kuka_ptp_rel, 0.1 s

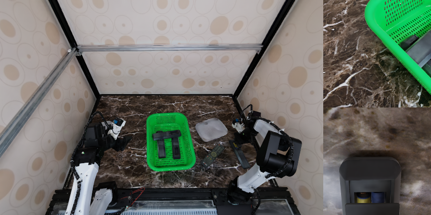R joints -23 96 61 -49 -2 -34, 287 -422 59, 11 -1 -99, 18 -98 3, 27. L joints 7 45 44 -41 32 27, 248 245 223, 68 -46 -57, -56 -83 0, 72. Camera -129 65 881, 65 -1 -76, -1 -100 1

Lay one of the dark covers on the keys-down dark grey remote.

R: PTP_REL {A1 0.13, A2 0.76, A3 0.20, A4 -0.04, A5 0.09, A6 0.12}
R: GRIP(20.8)
L: GRIP(72.7)
